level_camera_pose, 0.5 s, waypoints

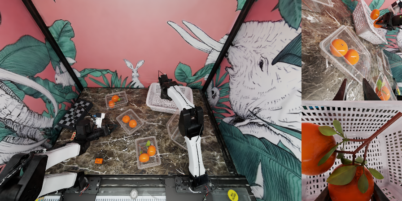R 151 674 592, 26 85 46, 95 -15 -26, 54. L -226 697 355, 70 38 61, 63 -74 -26, 26. Camera 798, 1 77 64, 100 -1 0
R538669398526585546595485474054 L444674339570538561563426474026

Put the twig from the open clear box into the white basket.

R530688404528584546596480479086 L443674338570537561562426473026
